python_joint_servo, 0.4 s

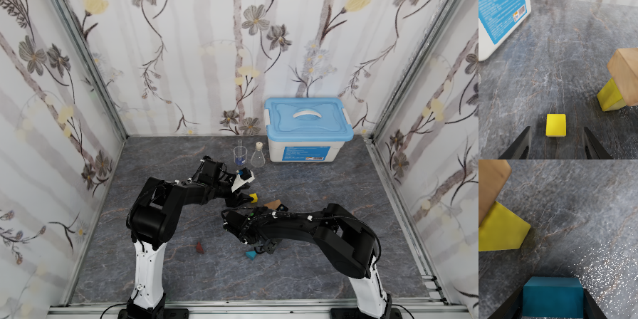R joints 58 119 78 -53 30 101, 258 -46 23, 37 -33 -87, -67 -74 -1, 54. L joints -20 121 67 8 46 35, 409 24 59, 19 -84 -51, -97 -23 1, 52. Camera -124 61 905, 63 0 -77, 0 -100 0
right.servo_j([1.010, 2.084, 1.366, -0.930, 0.516, 1.762])
right.gripper.move(0.054)
left.servo_j([-0.350, 2.112, 1.176, 0.143, 0.795, 0.607])
left.gripper.move(0.052)

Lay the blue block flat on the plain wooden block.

right.servo_j([1.005, 2.088, 1.365, -0.928, 0.519, 1.755])
right.gripper.move(0.044)
left.gripper.move(0.051)
